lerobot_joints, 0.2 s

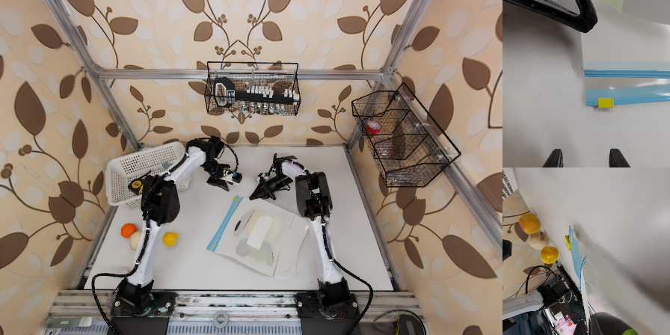R joints 14 148 116 -72 -63 8, 398 -55 41, -31 84 -44, -23 -51 -83, 2. L joints -22 143 132 -74 27 93, 438 48 74, -10 -44 -89, -90 43 -11, 30. Camera -114 -57 882, 63 1 -78, 0 -100 -1
{"right_j1.pos": 13.7, "right_j2.pos": 148.2, "right_j3.pos": 115.9, "right_j4.pos": -71.6, "right_j5.pos": -63.0, "right_j6.pos": 8.0, "right_grip.pos": 2, "left_j1.pos": -22.0, "left_j2.pos": 143.1, "left_j3.pos": 131.9, "left_j4.pos": -74.3, "left_j5.pos": 26.6, "left_j6.pos": 93.1, "left_grip.pos": 33}

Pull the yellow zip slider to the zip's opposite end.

{"right_j1.pos": 13.7, "right_j2.pos": 148.2, "right_j3.pos": 115.9, "right_j4.pos": -71.6, "right_j5.pos": -63.0, "right_j6.pos": 7.9, "right_grip.pos": 0, "left_j1.pos": -22.0, "left_j2.pos": 143.1, "left_j3.pos": 131.9, "left_j4.pos": -74.3, "left_j5.pos": 26.6, "left_j6.pos": 93.1, "left_grip.pos": 32}
